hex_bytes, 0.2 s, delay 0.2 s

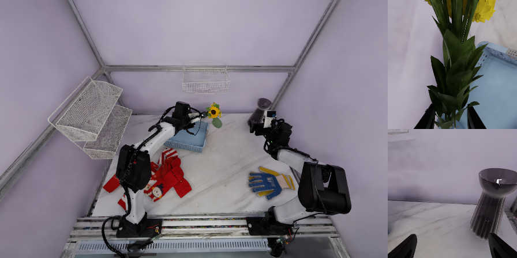R 376 592 547, -17 19 97, 99 5 16, 86. L -10 601 579, 35 59 72, 28 67 -69, 35. Camera 795, 0 77 63, 100 -1 0

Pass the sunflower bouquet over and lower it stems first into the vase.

9965D971F8CA7AD7EC23394D92080481E99B5ABB9D
